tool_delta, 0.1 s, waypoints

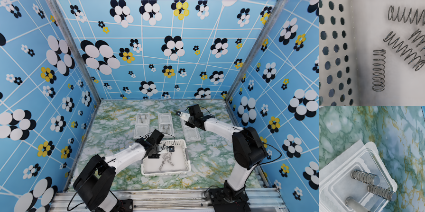R 219 768 560, -5 75 66, 39 -60 70, 15. L -5 802 343, 24 91 35, 0 36 -93, 25. Camera 878, 1 75 66, 100 -1 0

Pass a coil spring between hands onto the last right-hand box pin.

R498492509503500500485 L495505506499497500499
